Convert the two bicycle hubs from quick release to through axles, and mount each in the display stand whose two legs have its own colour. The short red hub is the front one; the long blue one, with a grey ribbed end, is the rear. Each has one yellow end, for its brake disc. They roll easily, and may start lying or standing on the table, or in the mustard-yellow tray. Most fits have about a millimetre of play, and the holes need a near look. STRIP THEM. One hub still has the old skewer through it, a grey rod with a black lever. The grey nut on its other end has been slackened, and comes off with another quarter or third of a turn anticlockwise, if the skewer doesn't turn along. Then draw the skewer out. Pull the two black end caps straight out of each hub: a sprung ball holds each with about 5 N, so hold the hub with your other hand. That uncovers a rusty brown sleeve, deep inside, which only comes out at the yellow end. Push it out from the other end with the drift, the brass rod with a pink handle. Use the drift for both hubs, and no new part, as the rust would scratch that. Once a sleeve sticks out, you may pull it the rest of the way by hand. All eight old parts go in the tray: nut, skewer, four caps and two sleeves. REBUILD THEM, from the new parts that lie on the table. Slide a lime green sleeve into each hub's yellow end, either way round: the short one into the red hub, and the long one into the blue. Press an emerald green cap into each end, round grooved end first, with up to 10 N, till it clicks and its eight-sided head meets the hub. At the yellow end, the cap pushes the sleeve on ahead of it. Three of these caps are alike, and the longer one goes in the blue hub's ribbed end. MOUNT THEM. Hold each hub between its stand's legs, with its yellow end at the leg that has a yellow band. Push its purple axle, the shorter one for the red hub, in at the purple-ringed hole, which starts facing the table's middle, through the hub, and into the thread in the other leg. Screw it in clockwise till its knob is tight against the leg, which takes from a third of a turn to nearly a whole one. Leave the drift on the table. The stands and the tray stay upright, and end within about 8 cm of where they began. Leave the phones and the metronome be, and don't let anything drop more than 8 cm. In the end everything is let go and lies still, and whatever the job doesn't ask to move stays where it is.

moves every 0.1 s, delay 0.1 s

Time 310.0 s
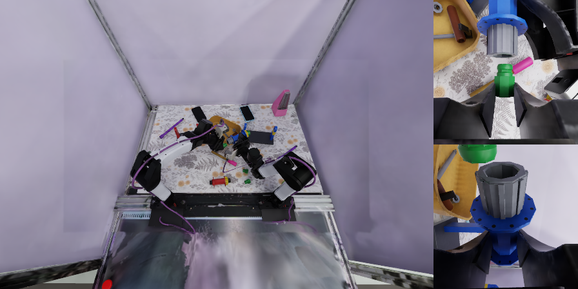C559 R527698381451506587497400505034 L503701364574563525545483412027

L504486507504499499490
L504487506503499499490
L502492504
L500497501
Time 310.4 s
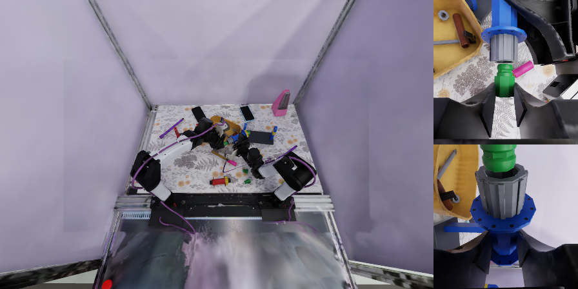C559 R527698381451506587497400505034 L504698366574561528545485412027

hold
L499502499
hold
hold
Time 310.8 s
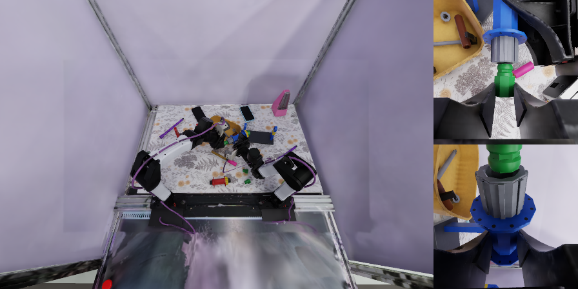C559 R527698381451506587497400505034 L504698366574561528546485412027

hold
L502501501
L505502503501501499490
L505502503
L504500503
L504498503
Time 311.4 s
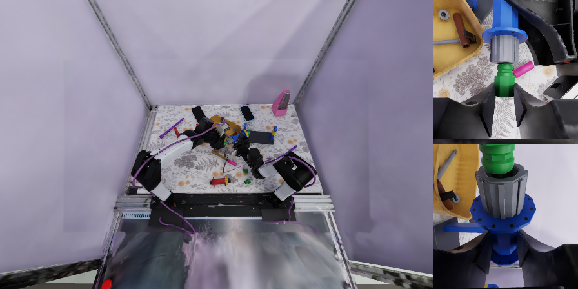C559 R527698381451506587497400505034 L505699366573562528546485412027

L504496503
L504496503
L504496503
L503496503
L503497502
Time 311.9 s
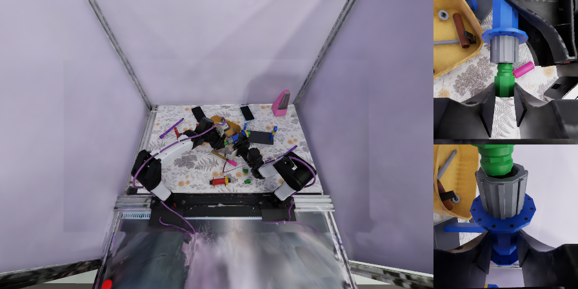C559 R527698381451506587497400505034 L505699366574562528546485412027

L502498501
hold
hold
hold
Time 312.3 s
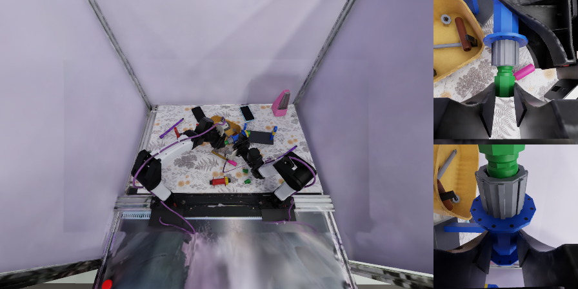C559 R527698381451506587497400505034 L505698367574561529545486412027

hold
L503500500
L505500502
L506500502
L506499503
L507499503
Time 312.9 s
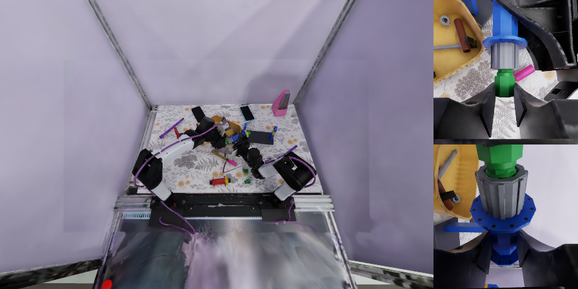C559 R527698381451506587497400505034 L506699367574561528545486412027

L508498504
R498498499 L510498504
R497498499 L510498504
R496498498 L510498503
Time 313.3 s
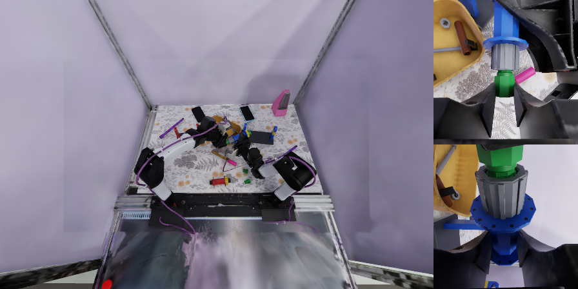C559 R528698381453506588496400505034 L508699368574561528545486412027

R495498498 L511497503
R496498498 L510497503
R496497498 L511497504
R496497498 L513497505
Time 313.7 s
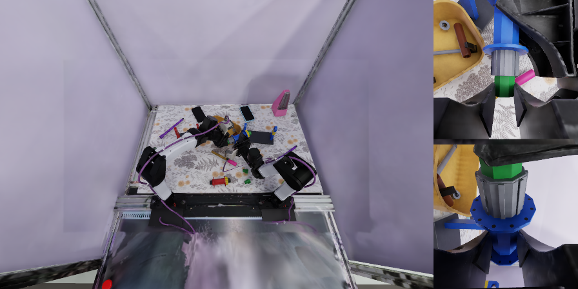C559 R529698381453507588496400506034 L510699369574561527545485412027

R495497498 L514496505
R493496497501496501490 L514496505
R492496497501496501490 L515495505
R490495496501495501490 L513494504
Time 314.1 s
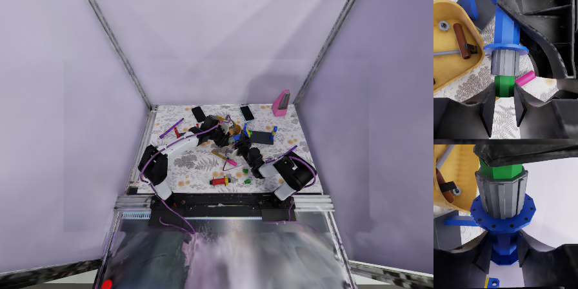C559 R530699382456508589495400507034 L511700370573563527545485412027

R489494496501495501490 L513494504
R488493496502494502490 L512493503502500498490
R488493496502494502490 L512492503503500497490
R488492496502494502490 L512492503503500497490
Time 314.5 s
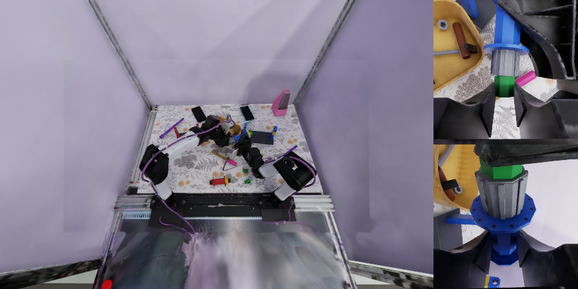C559 R530700382456509589495400507034 L511700370572564526546485412027

R488492496502494502490 L512492503503500497490
R488492496502494502490 L512491503503500497490
R488492496502494502490 L512491503503500497490
R488492495502494502490 L504492501503500496516
R488492495502494502490 L497492499502500496516
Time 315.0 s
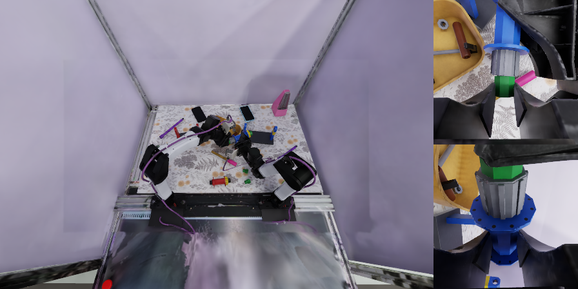C559 R530700382456509589495400508034 L511700370572564527546485412027

R488492496502494502490 L493492496502500496515
R495492498502497502490 L487495492
R496492498502498502490 L479496487
R498492499502500502490 L473496484
